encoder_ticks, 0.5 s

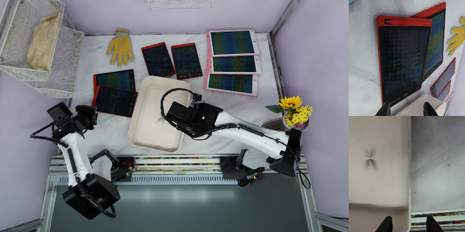R joints 65 86 78 -70 10 77, 152 -44 170, 23 10 -97, -21 -97 -15, 34. L joints 35 52 34 -39 27 -55, 235 374 116, 65 -10 -75, 75 -10 66, 34. Camera -45 4 911, 30 1 -95, -1 -100 -1
2784,3021,2931,1249,2166,2923,34,2449,2643,2433,1606,2352,1420,34

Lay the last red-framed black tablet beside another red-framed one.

2784,3021,2931,1249,2166,2923,35,2453,2643,2435,1596,2358,1424,34
